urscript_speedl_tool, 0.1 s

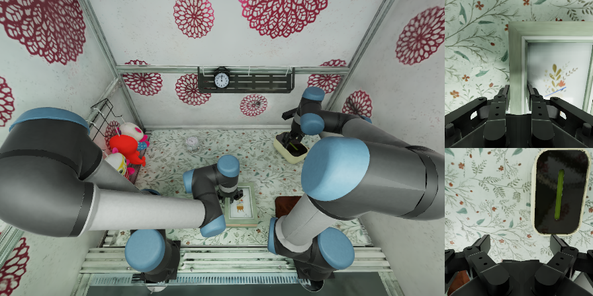R 352 695 607, 0 100 0, 88 0 47, 85. L 24 795 350, 1 100 0, 100 -1 0, 24. Camera 876, 0 77 64, 100 0 0

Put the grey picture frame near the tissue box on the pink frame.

speedl(in_tool([0.000, 0.000, 0.000, 0.00, 0.00, 0.00]), a=5) # right
rq_move(0) # right
speedl(in_tool([-0.002, 0.000, -0.003, 0.00, 0.00, 0.00]), a=5) # left
rq_move(126) # left
